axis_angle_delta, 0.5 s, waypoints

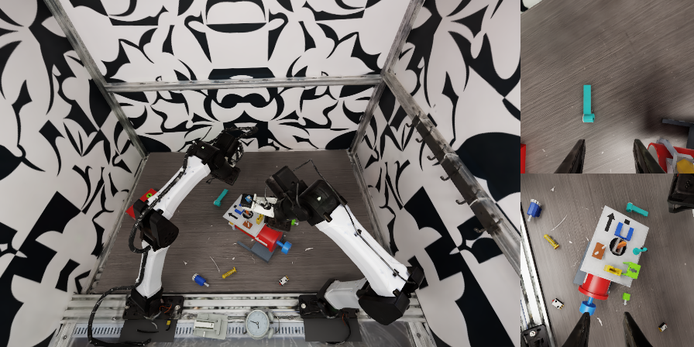R 195 -101 304, 31 39 -87, 95 -22 24, 28. L 423 47 201, 37 -9 -93, -45 -89 -10, 42. Camera -133 -87 921, 62 1 -78, 0 -100 -2

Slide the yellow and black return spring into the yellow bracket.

right position: -4.4 11.0 -10.5; rotation: -0.26 0.07 0.96 32.3; gripper: 3.3
left position: 2.6 7.0 -12.0; rotation: 0.09 0.99 0.07 13.3; gripper: 4.3
